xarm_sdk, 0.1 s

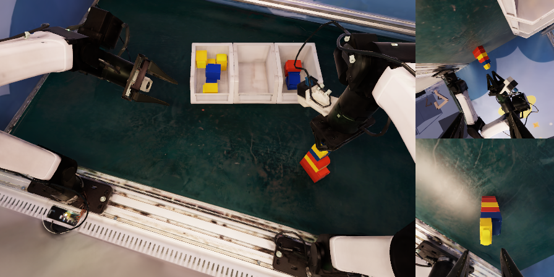R 231 -248 155, -1 -3 -100, 72 -69 1, 32. L 249 119 168, 6 -92 -40, 88 -14 45, 49. Camera -87 -78 699, 42 13 -90, 28 -96 -1
right.set_servo_cartesian([231.4, -247.5, 155.5, 179.2, 1.6, 46.2])
right.set_gripper_position(283)
left.set_servo_cartesian([248.9, 119.5, 168.2, 131.3, 53.0, 38.5])
left.set_gripper_position(431)

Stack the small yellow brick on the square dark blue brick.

right.set_servo_cartesian([235.0, -246.2, 164.5, 178.2, -0.3, 46.2])
right.set_gripper_position(286)
left.set_servo_cartesian([248.8, 119.4, 168.3, 131.3, 53.0, 38.5])
left.set_gripper_position(437)
